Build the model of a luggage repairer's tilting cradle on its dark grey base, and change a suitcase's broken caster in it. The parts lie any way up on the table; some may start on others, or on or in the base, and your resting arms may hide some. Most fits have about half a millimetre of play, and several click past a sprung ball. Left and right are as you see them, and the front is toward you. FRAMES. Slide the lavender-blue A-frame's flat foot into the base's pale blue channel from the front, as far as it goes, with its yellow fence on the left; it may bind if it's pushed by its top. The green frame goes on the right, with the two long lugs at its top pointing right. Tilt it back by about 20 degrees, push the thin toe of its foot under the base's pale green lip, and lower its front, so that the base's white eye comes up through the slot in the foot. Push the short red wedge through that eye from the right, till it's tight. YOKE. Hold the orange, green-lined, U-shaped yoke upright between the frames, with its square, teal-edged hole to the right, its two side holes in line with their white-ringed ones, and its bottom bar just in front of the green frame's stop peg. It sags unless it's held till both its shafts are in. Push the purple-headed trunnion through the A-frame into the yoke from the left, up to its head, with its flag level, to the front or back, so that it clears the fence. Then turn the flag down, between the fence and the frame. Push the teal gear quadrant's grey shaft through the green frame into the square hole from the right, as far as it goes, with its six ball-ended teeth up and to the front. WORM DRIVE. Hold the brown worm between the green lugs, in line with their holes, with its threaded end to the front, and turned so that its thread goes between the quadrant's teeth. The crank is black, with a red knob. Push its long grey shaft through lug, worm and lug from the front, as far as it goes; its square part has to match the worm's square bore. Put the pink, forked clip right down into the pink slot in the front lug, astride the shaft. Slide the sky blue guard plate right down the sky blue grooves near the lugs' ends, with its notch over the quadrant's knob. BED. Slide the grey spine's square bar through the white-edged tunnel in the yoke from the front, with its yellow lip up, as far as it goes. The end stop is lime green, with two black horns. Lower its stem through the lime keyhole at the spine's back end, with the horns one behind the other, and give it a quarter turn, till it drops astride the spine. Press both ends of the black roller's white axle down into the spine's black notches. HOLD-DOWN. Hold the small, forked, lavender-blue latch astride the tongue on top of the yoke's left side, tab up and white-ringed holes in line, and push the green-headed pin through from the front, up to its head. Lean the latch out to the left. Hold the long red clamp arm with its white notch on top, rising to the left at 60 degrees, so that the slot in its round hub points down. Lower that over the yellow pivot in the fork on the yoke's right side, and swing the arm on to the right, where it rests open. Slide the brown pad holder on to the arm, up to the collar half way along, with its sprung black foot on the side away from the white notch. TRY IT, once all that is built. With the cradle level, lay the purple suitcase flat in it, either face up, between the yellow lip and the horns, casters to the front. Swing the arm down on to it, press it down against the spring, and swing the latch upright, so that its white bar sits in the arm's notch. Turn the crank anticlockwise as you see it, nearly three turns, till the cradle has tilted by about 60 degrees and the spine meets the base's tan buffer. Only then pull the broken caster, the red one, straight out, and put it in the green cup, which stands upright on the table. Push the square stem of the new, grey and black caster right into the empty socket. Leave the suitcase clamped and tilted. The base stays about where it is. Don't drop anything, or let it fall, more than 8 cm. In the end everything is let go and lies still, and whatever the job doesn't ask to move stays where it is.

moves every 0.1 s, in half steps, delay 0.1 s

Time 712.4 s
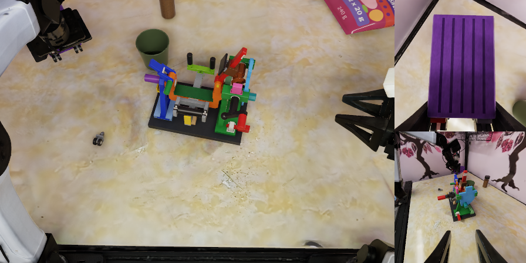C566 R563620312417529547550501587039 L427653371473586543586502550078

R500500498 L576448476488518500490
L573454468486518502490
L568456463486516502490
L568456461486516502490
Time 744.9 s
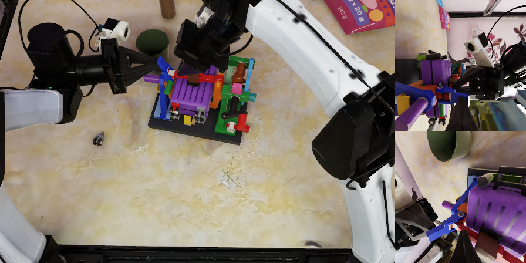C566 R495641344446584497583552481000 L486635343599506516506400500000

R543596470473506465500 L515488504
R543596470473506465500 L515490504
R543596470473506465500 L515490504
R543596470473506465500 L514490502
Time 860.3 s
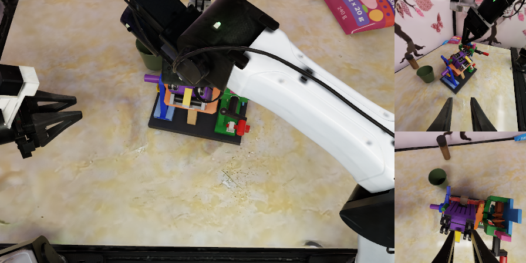C566 R507620336498584554600506496027 L454624312585528544546500411027

R607508484459420509500
R598522465468410520500
R586516461478404533500
R580502445498402547500
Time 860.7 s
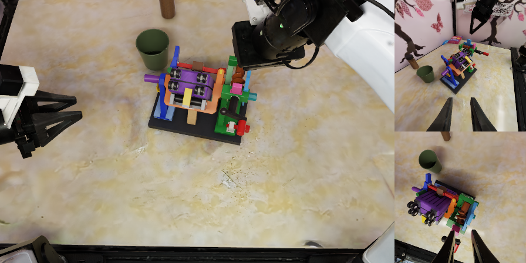C566 R530620336482592535597511523027 L454624312585528544546500411027

R573480444516402562500
R563464438541408567500
R553452441558416571500
R539452443575428567500
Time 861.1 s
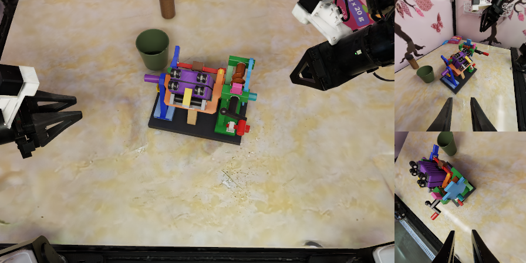C566 R549620327451583525578529555027 L454624312585528544546500411027

R534450449587440563500
R525466456589454553500
R522478465587466547500
R515492474576476539500
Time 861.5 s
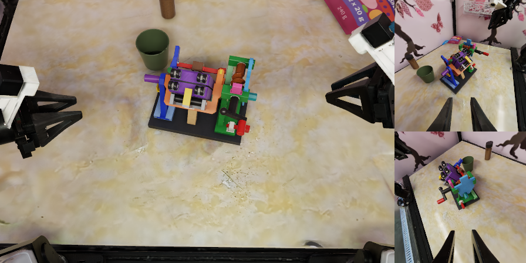C566 R560618317427558537557521579027 L454624312585528544546500411027

R513498478565484532500
R508498485549490524500
R506498485535494522500
R501488494522494517500
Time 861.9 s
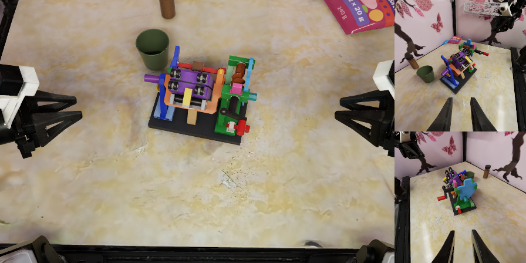C566 R564622312421539547552505585027 L454624312585528544546500411027

R498486498514496516500
R494482501508496515500
R494486501504496514500
R494486501502496514500
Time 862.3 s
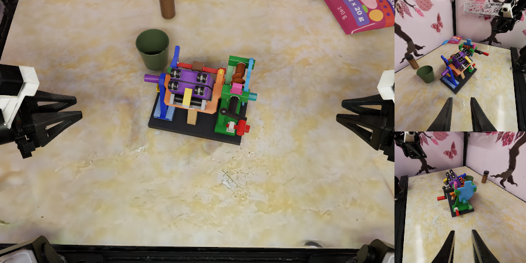C566 R564622312420534549551499586027 L454624312585528544546500411027

R494488501500496514500
R496490501500498512500
R498492500499498510500
R498494500499500506500
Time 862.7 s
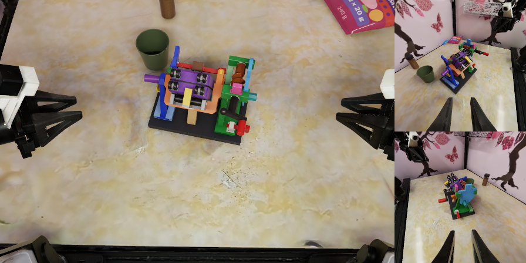C566 R564621312418531548550500586027 L454624312585528544546500411027

hold
hold
hold
hold
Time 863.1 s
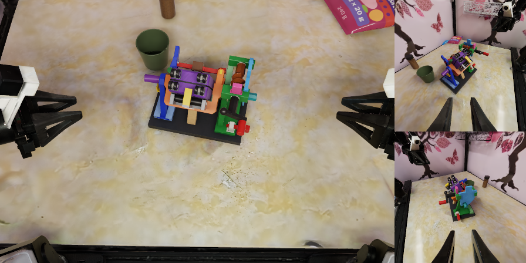C566 R564620312417529548550501587027 L454624312585528544546500411027

R498514512505496493500
R497526527513492488500
R491548543520486483500
R485568552523482479500
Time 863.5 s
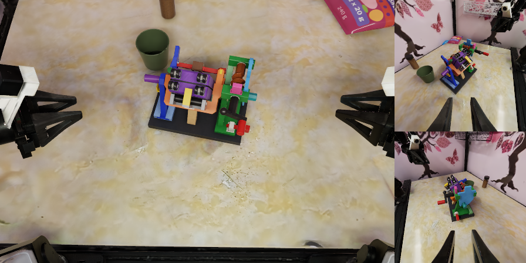C566 R563621314416529547549499587027 L454624312585528544546500411027

R488558544523486479500
R488560544527486476491
R484564546529484474491
R478574547527482474495
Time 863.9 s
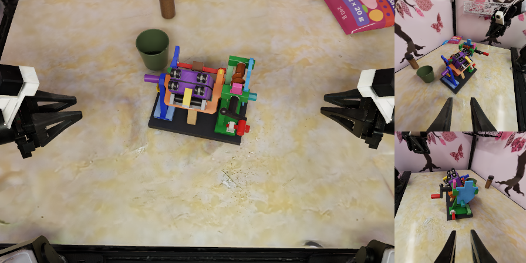C566 R560630319414530541540490591021 L454624312585528544546500411027

R471582542527482474495
R469582538531482476495
R466576537531484476500
R464578533531484478495
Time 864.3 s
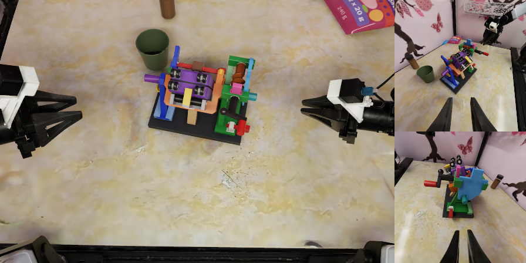C566 R554642323412533534529480594014 L454624312585528544546500411027

R461578529531484478495
R461578525530484480500
R460576521528484480500
R464570515528486482500
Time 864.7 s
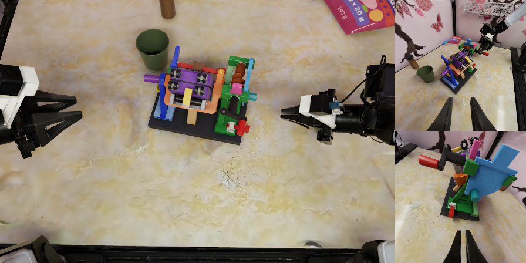C566 R547654325411535528518471594009 L454624312585528544546500411027

R469562512526488485500
R475552507522490485500
R479544509521492487500
R480538505517492488500
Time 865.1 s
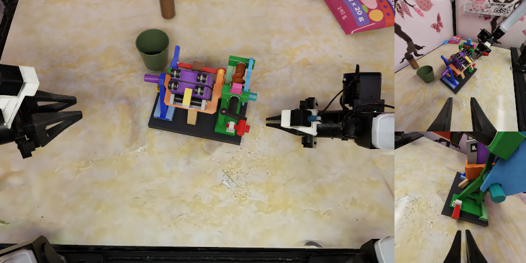C566 R541662325410537523509464593009 L454624312585528544546500411027

R484534504513494490500
R490528503511496491500
R492526501509498491491
R494526499507498491491
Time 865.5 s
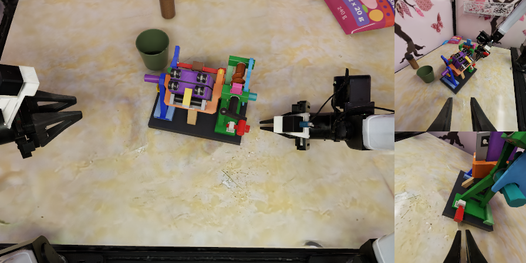C566 R539666325410538521505460592004 L454624312585528544546500411027

R491528495505498491500
R491530495503498492500
R491528495503498492500
R496524499503498492500
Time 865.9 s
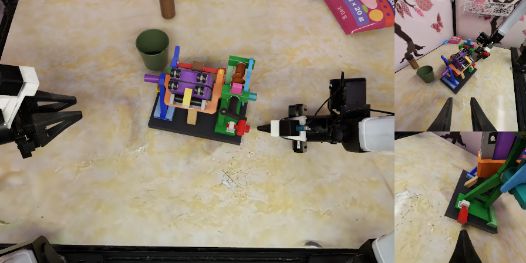C566 R537668323410538520503460592000 L454624312585528544546500411027

R498518500505500493500
R500516502505500493500
R500516502503502494500
R500516502503500494500
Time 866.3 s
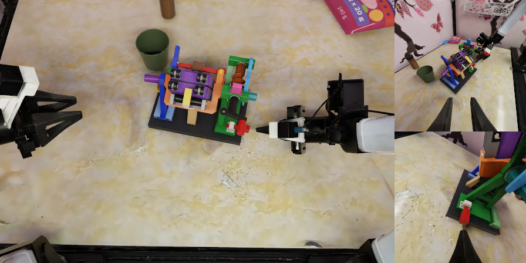C566 R537668323410538520503460591000 L454624312585528544546500411027

R500516502503500494500
R500514502503500494500
R500508502
hold
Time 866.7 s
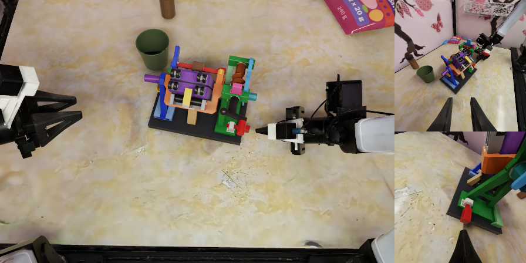C566 R537670323411540520502459591000 L454624312585528544546500411027

hold
hold
hold
R490498503
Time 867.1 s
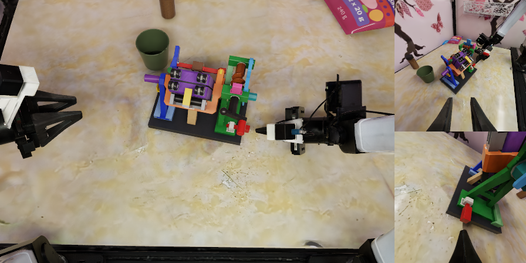C566 R537670323411541520501458591000 L454624312585528544546500411027

R481498509500502500500
R477498507
R479500507
R485496506498502502500
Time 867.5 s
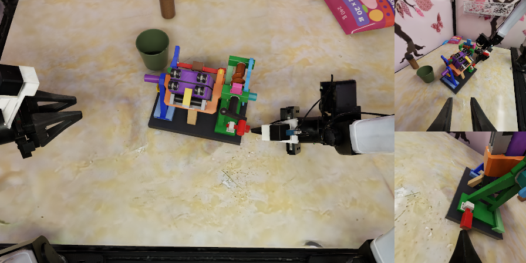C566 R534670323411541520500457590000 L454624312585528544546500411027

R487494508499500504500
R487488506501498506500
R484484504503496508500
R480480503505494507500
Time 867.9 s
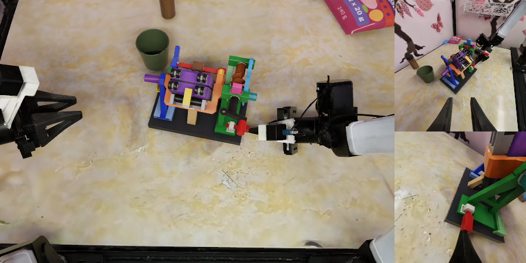C566 R533670324411541520501457590000 L454624312585528544546500411027

R476476503507492509500
R474472503509490511500
R470468502512488513500
R468464502512486513500
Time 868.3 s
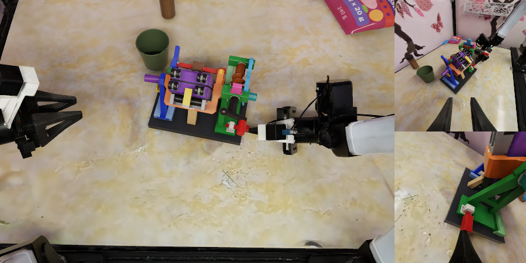C566 R533670324411541520501457590000 L454624312585528544546500411027

R464460503514484514500
R464460503514486514500
R464460503514486514500
R466460502514486514500
R466460502514486514500
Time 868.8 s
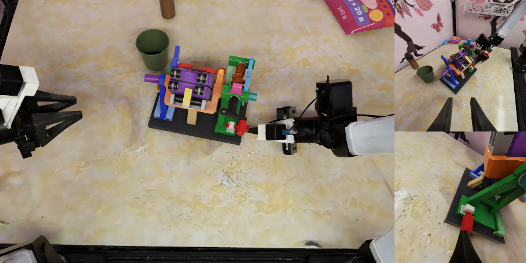C566 R533671324411541520501457590000 L454624312585528544546500411027

R466460502514484514500
R466460502514484514500
R466460502514484514500
R466460502514484514500
R478474503507492509500
R491486505502496504500
R491488505
R500494500500498502500
R510500497498500500500
R514504496496500499500
R520502495
R522498497496502501500
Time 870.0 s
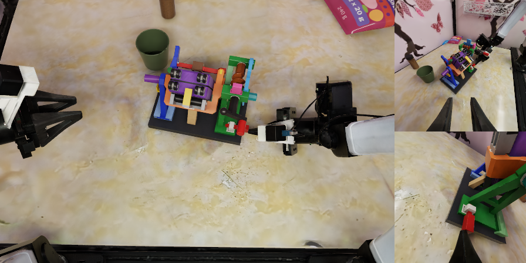C566 R533671323411542519500457590000 L454624312585528544546500411027

R524494501
R524490501
R522488501
R520486499499502506500
